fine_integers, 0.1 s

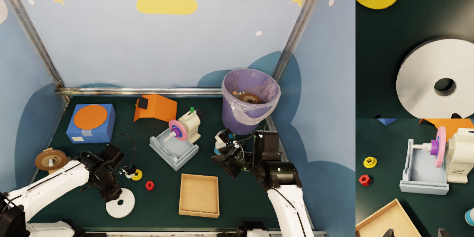R 233 -198 251, 53 62 -58, 76 -65 0, 37. L 176 198 66, 4 -6 -100, -81 -58 0, 59. Camera -133 -43 882, 64 -2 -76, 0 -100 2
23264,-19751,25066,-22653,-10392,-11710,3747,17592,19831,6553,27626,-14201,1015,5881

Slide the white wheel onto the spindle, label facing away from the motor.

23241,-19729,25074,-22636,-10391,-11708,3766,17680,19663,4889,27597,-14150,1105,5984
